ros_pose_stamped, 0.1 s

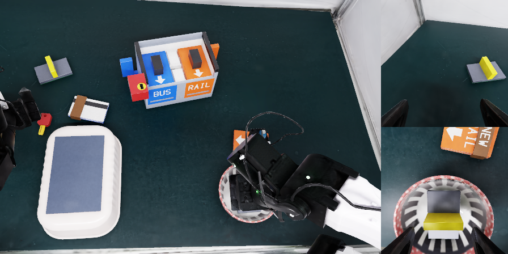R 158 -191 80, 26 1 -96, 5 -100 0, 71. L 381 345 82, 86 29 -42, 30 -95 -4, 89. Camera 1 2 714, 43 -10 -90, -5 -99 9
right_pose: {position: {x: 0.1584, y: -0.1911, z: 0.0802}, orientation: {x: -0.991, y: -0.023, z: -0.132, w: 0.001}}
right_gripper: {position: 0.0708}
left_pose: {position: {x: 0.3806, y: 0.3455, z: 0.0823}, orientation: {x: -0.833, y: -0.117, z: -0.531, w: 0.098}}
left_gripper: {position: 0.0888}

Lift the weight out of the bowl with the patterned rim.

right_pose: {position: {x: 0.1605, y: -0.1911, z: 0.0627}, orientation: {x: -0.992, y: -0.025, z: -0.126, w: 0.005}}
right_gripper: {position: 0.0698}
